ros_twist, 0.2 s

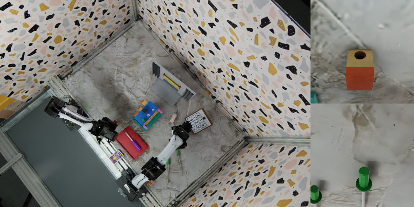R 359 -313 77, -21 -36 -91, 87 -50 -1, 35. L 141 82 80, 32 6 -95, -25 97 -2, 45. Camera 289 -169 1508, 10 12 -99, 76 -65 0

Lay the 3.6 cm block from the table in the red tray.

right_twist: {linear: {x: 0.000, y: 0.000, z: 0.000}, angular: {x: 0.00, y: 0.00, z: 0.00}}
right_gripper: {position: 0.036}
left_twist: {linear: {x: 0.015, y: 0.017, z: -0.088}, angular: {x: 0.02, y: 0.04, z: 0.01}}
left_gripper: {position: 0.046}
